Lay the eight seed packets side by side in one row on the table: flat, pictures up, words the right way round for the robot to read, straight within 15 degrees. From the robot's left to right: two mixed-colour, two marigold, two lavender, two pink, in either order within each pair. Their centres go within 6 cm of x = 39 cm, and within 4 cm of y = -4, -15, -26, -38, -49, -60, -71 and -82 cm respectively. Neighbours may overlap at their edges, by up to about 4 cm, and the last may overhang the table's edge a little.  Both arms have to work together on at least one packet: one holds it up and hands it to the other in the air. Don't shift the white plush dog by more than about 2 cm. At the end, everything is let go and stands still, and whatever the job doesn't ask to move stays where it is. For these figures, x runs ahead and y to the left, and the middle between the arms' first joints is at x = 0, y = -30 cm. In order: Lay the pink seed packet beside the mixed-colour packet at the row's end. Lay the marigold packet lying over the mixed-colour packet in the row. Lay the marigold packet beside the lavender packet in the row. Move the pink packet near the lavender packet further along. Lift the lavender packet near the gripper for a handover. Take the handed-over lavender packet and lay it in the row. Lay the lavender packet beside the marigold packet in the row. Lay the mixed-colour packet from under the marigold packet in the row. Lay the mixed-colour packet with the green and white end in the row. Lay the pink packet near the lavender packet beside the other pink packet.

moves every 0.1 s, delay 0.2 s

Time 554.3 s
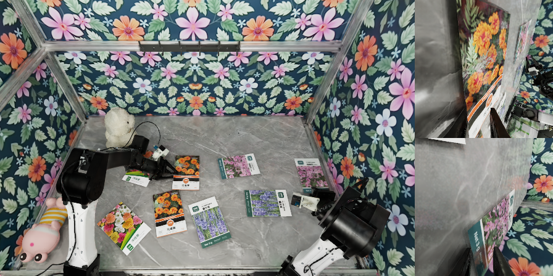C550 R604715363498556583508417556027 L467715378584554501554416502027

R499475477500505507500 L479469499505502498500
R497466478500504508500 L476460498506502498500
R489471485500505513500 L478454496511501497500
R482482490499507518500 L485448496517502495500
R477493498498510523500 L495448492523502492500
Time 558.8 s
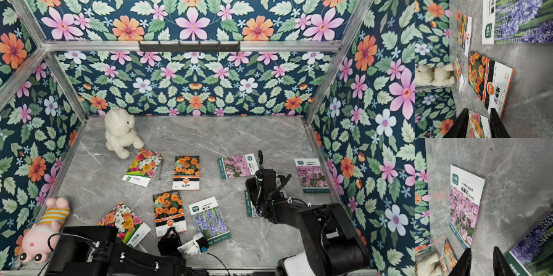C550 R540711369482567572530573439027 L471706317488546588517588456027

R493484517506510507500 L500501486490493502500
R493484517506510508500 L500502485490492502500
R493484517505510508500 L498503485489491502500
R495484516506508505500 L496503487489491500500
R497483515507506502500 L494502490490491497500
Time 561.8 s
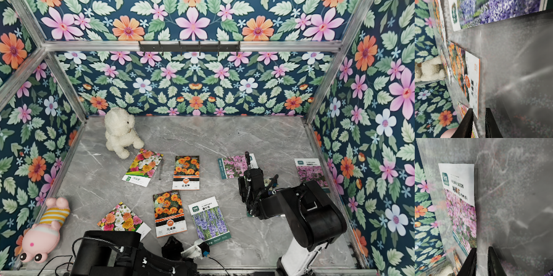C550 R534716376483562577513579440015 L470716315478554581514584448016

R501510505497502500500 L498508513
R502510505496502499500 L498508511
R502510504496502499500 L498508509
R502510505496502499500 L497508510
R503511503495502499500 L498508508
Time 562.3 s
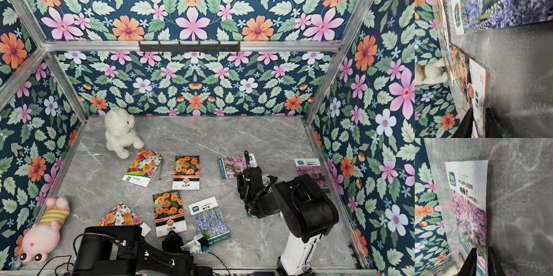C550 R533716380483559579512580442015 L469716320478551583511586450016

R503510504495502499500 L499508504
R504511504495502499500 L500508501
R503511506495502499500 L499508499
R503511504495501499500 L499508499498500498500
R504511501495501499500 L499508499498500498500
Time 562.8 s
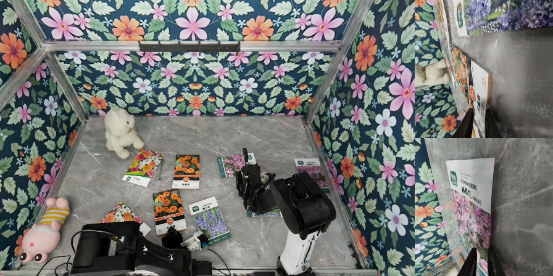C550 R532716383483559579512580442015 L469716322478551584511586451016

R504511498495501499500 L499508499497500498500
R505511497495501499500 L499508499497499499500
R505511497495501499500 L499507499497499499500
R505511497495501499500 L499506498497499499500
R504511497495501499500 L499506498497499500500
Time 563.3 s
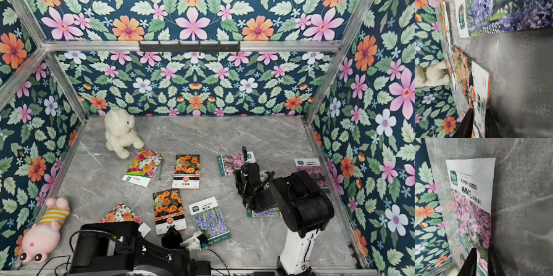C550 R532716383483559579512580442015 L469716322480550584511587451016

R503510495496501499500 L499506498497499500500
R503510494496501499500 L499506498497499500500
R503510493496500499500 L499506498497499500500
R502510494496500499500 L499506498497499500500
R502510494496500499500 L499506498497499500500
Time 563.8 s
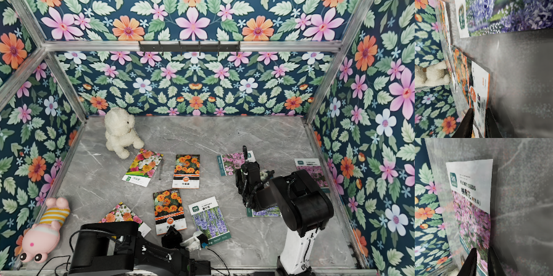C550 R532716384483559579511580442015 L469716322480550584511587451015

R502509494496500499500 L499506498497499500500
R502508494496500499500 L499506498497499500500
R502509494496501499500 L499506498497499500500
R502508494497500499500 L499506498497499500500
R502508494497500499500 L499506498497499500500
R502508494497500499500 L499506498497499500500
R502508494497500499500 L498506498497499500500
R502508494497500499500 L498506498497499500500
R502508494497500499500 L498506498497499500500
R502508494497500499500 L498506498497499500500
R502508495497500499500 L498506498497499500500
R502508494497500499485 L498506498497499500485
R502508495497500499485 L498506498497499500485
R502504496 L498503499
R501503496 L498502499
R501503497 L498502499
R501503497 L498502499
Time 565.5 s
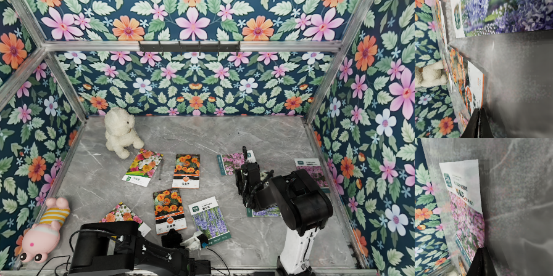C550 R532718384483561578512579440002 L469717322480552583513586450003

R500488501501500501499 L500496494
R499474504504500502499 L502489488
R498471505505500502499 L502488487
R496456511509500503499 L507472490500500498498
R493442518514500504499 L511456493501500494498
R492444520515500505499 L514450497502500492498
R491446524517500505499 L515450500505501492498
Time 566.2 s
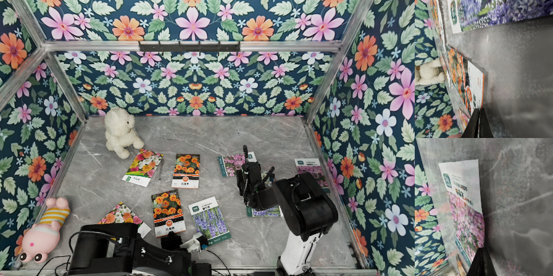C550 R534717381485565574513576436002 L469715319478556580514583446003

R490448527518500506499 L511460501506502495498
R489448528519500506499 L506468501506502498498
R489447529520500506499 L506470502506502498498
R489447529520500506499 L509469502506502496498
R489450527519500506499 L510468502506502495498
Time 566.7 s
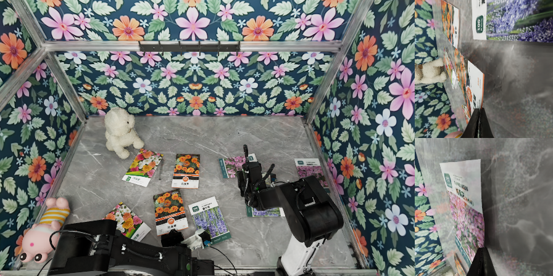C550 R534714380485566574513575436002 L471706318481558579520581445003

R492460523516500505499 L510469502506502496498
R495473516512500504499 L509469503507502496498
R497484510508500502499 L508472503507502496498
R498490506505500502499 L507475503507502496498
R498493504504500501499 L507476503507502497498
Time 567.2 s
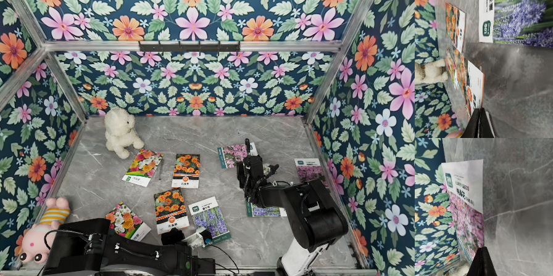C550 R532705386483556581510583445002 L472703318482559579521581445003

R500496503 L507477503507502497498
L507478503507502497498
L508478503507502497498
R500503499 L507480503507502497498
R500503499 L504484504506502498498
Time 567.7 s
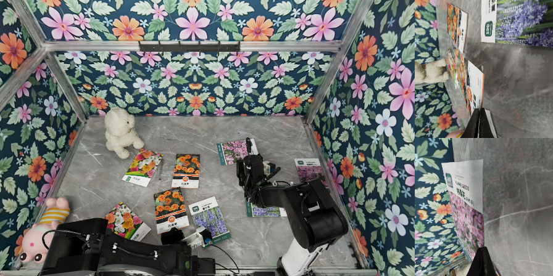C550 R531702387482552583508585449002 L474700318483558580523581445003

R501503499 L501491504505501500498
R501503499 L500495503503500500498
R501503499
R500503498
R500503498
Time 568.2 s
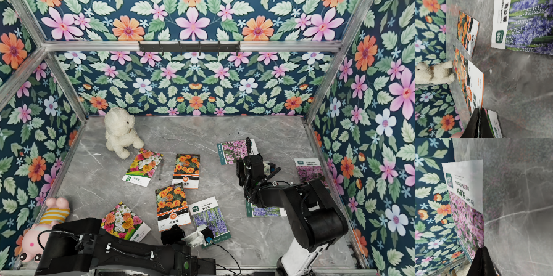C550 R532702387482552583508585449002 L474697319485555582523583449003

R500503499 L501502500
R500503499 L501502500
R500503499 L501502499
R500503499 L500502499
R500503499 L500502500
R500503499 L500503500
R500503499 L500503499
R512501507498497499499 L508504510500502502498
R524499516497494499499 L516505521500504503498
R530497522497492499499 L523505528500506503498
R530495525497489499499 L527504534500506503498
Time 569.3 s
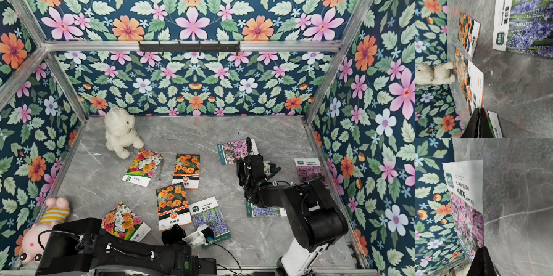C550 R535703389482553583509585448002 L476697320486555582522583449003

R523497523496486500499 L531503535501508503498
R519499520495484500499 L532503533501509503498
R521501520495484500499 L532503534502509503498
R522502519495484500499 L533502535502509503498
R520503518495484500499 L533502534502508502498
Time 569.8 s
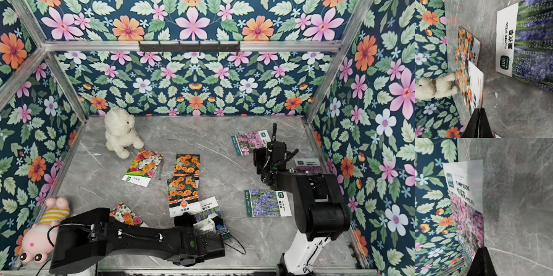C550 R551700400478556580514583446002 L483699333487555583515583447003

R522504518495484500499 L533502535501508502498
R522504518495484500499 L533503534501509501498
R521505517496485501499 L531504532500508501498
R521509516496485501499 L532508532500509501498
R520513514496486501499 L533510531499509500498
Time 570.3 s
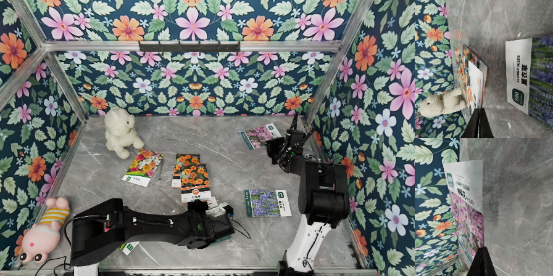C550 R564701411470559575523581445002 L493701345490553584507585448003

R512512509496487501499 L528509525499508499498
R508515506496489502499 L524511521499507499498
R504516503497490502499 L522512518499506498498
R503517505498491503499 L521514516499505498498
R502512502499494503499 L517510512499504497498
